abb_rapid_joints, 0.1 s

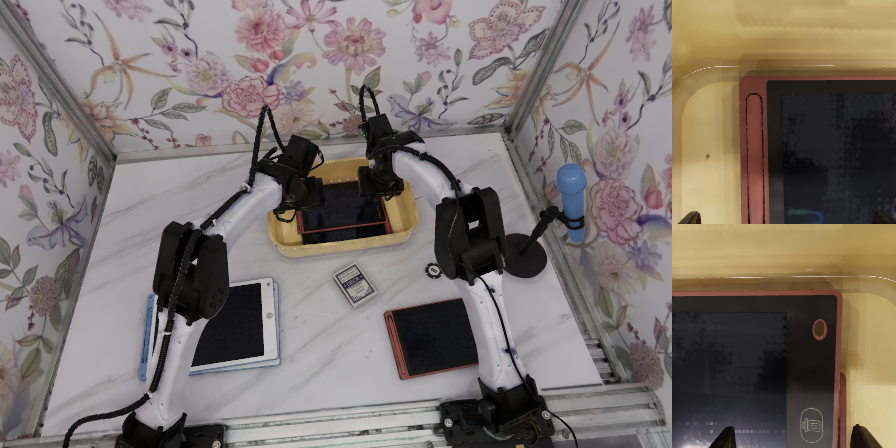R joints 17 140 123 -54 -1 15, 527 -143 48, 31 10 -95, 3 -100 -9, 50. L joints -30 140 121 -45 -8 -33, 512 37 59, 46 -10 -88, 4 -99 13, 76. Camera -84 -14 847, 55 -3 -84, -8 -100 -2
T_ROB_R: MoveAbsJ [17.5,140.2,123.3,-54.0,-1.1,15.1], vmax, fine, tool0;
T_ROB_R: g_MoveTo 50.0;
T_ROB_L: MoveAbsJ [-29.8,139.5,120.7,-44.8,-7.8,-32.5], vmax, fine, tool0;
T_ROB_L: g_MoveTo 76.5;

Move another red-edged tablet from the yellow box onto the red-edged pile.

T_ROB_R: MoveAbsJ [17.5,140.4,123.3,-54.1,-1.0,15.1], vmax, fine, tool0;
T_ROB_R: g_MoveTo 50.2;
T_ROB_L: MoveAbsJ [-30.0,139.2,121.0,-45.5,-7.8,-32.5], vmax, fine, tool0;
T_ROB_L: g_MoveTo 77.4;
